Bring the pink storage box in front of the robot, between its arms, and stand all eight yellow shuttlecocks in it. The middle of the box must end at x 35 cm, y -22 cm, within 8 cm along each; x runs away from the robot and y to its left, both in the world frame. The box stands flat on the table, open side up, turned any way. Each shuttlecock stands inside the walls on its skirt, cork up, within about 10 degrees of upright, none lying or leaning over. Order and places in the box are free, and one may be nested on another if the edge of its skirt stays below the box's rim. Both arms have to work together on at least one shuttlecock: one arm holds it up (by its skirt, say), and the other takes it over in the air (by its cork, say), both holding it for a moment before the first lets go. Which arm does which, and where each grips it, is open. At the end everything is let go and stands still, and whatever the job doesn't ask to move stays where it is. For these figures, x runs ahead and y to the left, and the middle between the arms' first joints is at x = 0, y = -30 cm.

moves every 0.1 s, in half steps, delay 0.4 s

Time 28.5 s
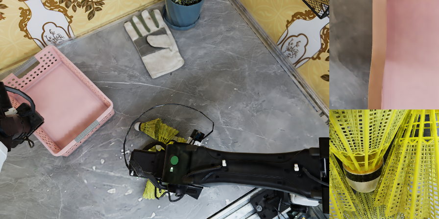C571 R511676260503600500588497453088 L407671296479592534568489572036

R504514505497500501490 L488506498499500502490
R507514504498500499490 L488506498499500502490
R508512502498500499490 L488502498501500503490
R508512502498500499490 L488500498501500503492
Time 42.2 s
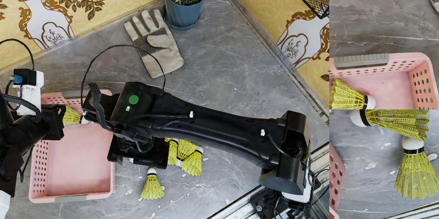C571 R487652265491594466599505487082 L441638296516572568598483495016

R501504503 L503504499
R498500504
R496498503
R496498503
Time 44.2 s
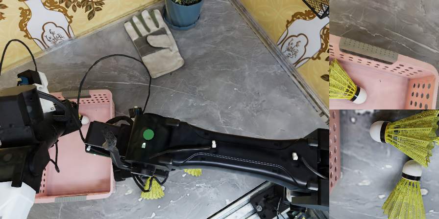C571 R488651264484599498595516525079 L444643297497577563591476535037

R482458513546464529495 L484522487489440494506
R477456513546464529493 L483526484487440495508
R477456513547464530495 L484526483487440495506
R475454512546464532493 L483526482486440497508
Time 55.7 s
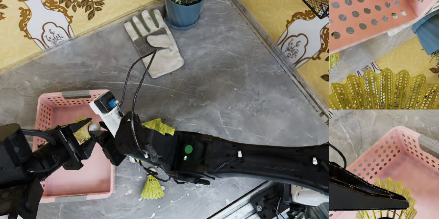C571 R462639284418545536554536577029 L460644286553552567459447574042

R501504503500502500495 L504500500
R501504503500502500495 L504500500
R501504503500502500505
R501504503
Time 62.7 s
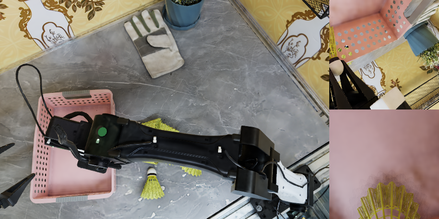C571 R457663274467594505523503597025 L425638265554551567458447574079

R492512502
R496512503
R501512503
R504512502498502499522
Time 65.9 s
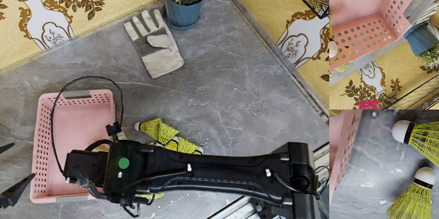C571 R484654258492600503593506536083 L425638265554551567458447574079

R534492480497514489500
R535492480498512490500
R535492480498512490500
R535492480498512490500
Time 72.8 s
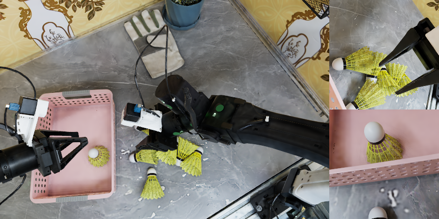C571 R485655282425565484497520598049 L457633276576546546563433462050

R474480518507472524500 L513490509514512512500
R479484509505478521500 L509490509513510509500
R482486504504482518500 L507492508510508507500
R483488502501486514500 L505494507507506504500
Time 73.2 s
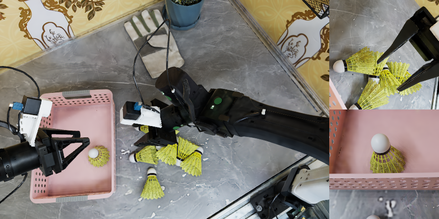C571 R484653284423560479485516598049 L458633277577547544564437456050

R484488505501488514500 L505492507507504504500
R484490505501490512500 L505492507505504503500
R485490508501492512500 L505490507505504503500
R486492506502494510500 L503490506505504503500
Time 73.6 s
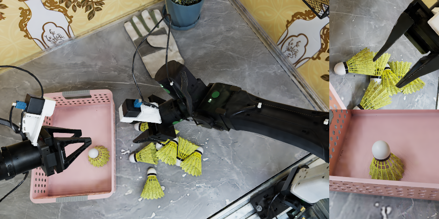C571 R483652285422557475478513597049 L459633277576548544564440452050

R491492504501496507500 L503496504
R495494502500496504500
R497496501
hold
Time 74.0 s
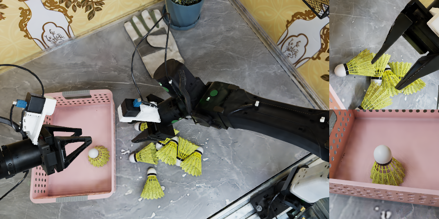C571 R482651285421555473475512596049 L459632278576547544564441451050

R501504498
R503504499
R503504499
R503504499
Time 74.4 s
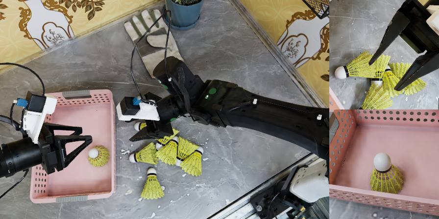C571 R480650286420552471473511596049 L459632278577547543564442450050

R501504498
hold
hold
R503504499
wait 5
R505504487510490494500
R509504475519476490500
R513502468526466485500
R513502464532460483500
R519510456534458480500
R526518452533458477500
R527518453531456476500
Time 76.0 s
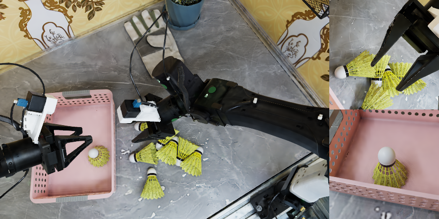C571 R481650285423555469468508594049 L459632278577547543564442450050

R528516456531456476500
R529516459533456477505
R533516456534456475505
R533516456534456475508
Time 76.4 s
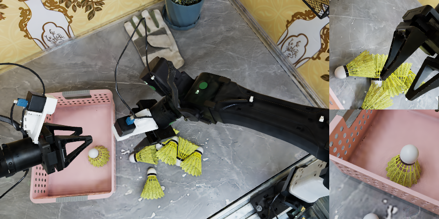C571 R482649278436567464447495585049 L459632278577547543564442450050

R531514460534458475505
R534514462532458474507
R533514463532458474505
R535512464533458472507
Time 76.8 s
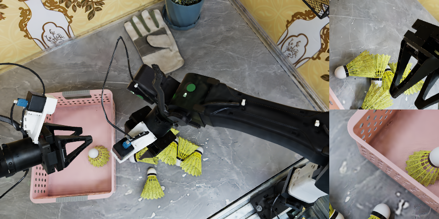C571 R484650273448577463432488572054 L459632278577547543564442450050

R535512464533458472505
R537510465533458472507
R538512468533458472500
R537510470535458473507
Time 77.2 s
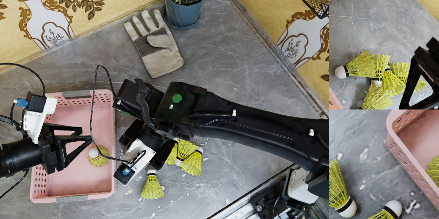C571 R486650267462586467417485554063 L459632278577547543564442450050

R537510470535458473500
R533508481525470479500
R533506486523474478500
R531506489522476480500
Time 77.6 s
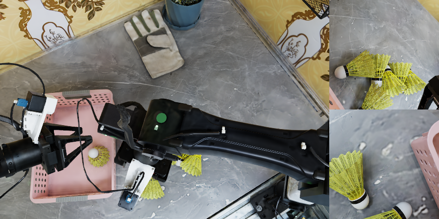C571 R488651261477594475406486532072 L459632278577547543564442450050

R527504487522476480500
R525504486517480484500
R524502490516482483509
R524502493516482483509
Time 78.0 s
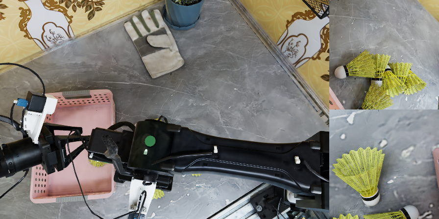C571 R490652257488598484402490515075 L459632278577547543564442450050

R525502488518480483500
R526502485518478483500
R525500488515484485500
R522500498509490487500
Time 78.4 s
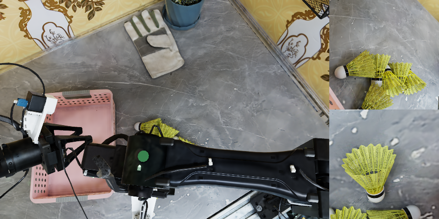C571 R491652255494599492400494503083 L459632278577547543564442450050

R520500504506494489500
R519500503505496491500
R517500502505496491500
R517500502505498491500
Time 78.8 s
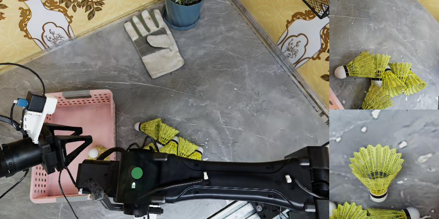C571 R492652252497600497400497495083 L459632278577547543564442450050

R515500501502498492500
R510500498
R506500497
hold
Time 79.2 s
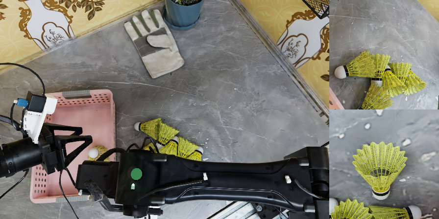C571 R493652253499600499400499494083 L459632278577547543564442450050

hold
hold
hold
hold
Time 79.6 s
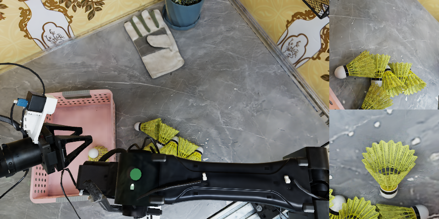C571 R494652253502600500400502493083 L459632278577547543564442450050

R496528495
R494554490
R492580485
R488588484
R482588488501502507500
R480588491500504509500
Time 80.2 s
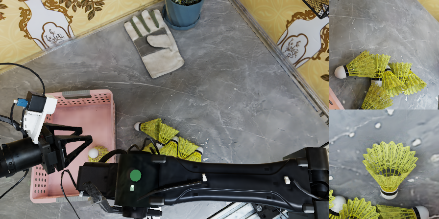C571 R495654252503600500400503493083 L459632278577547543564442450050

R480580496500504509500
R479570498500504509500
R482554499500504509500
R487544500501504507500
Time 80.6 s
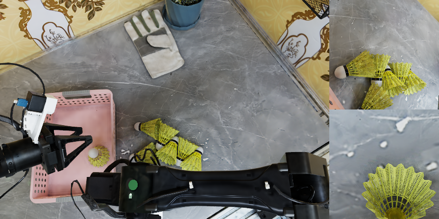C571 R496668250506600500401506491083 L459632278577547543564442450050

R489534499499504506500
R492530498
R496524500501504503495
R498518499499504502495
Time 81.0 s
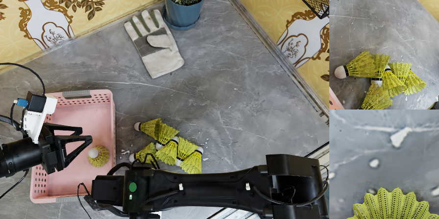C571 R495676250504600500400504491083 L459632278577547543564442450050

R501514498499504502490
R503512499499504502490
R503512499500504500490
R503508499500504500490
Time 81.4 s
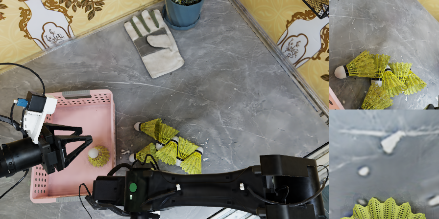C571 R493679250502600500400502491079 L459632278577547543564442450050

R501506498500502500490
R503506499500502500490
R503504499500500500490
R503504499500500500495
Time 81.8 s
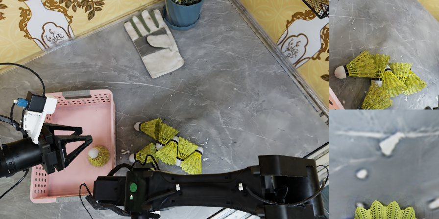C571 R493680250502600500400502492064 L459632278577547543564442450050

R503504499500500500495
R503476499500500500495 L503498499
R503446499500500500505 L504498497
R502436501503512506500 L505496498501498498500
